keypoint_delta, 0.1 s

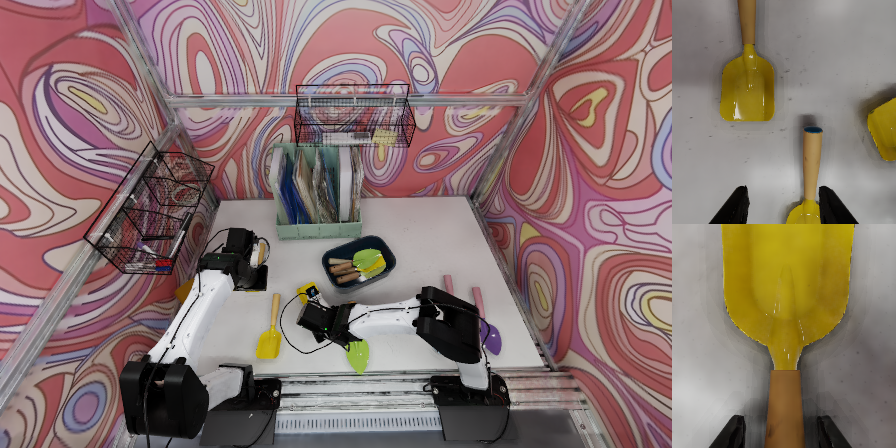R -44 862 324, -24 86 46, 86 -3 51, 39. L -237 727 389, 0 93 36, 100 0 0, 40. Camera 880, 0 77 64, 100 0 0

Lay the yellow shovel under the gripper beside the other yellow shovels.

R498463505492497501501499505 L503500500509502496494501501
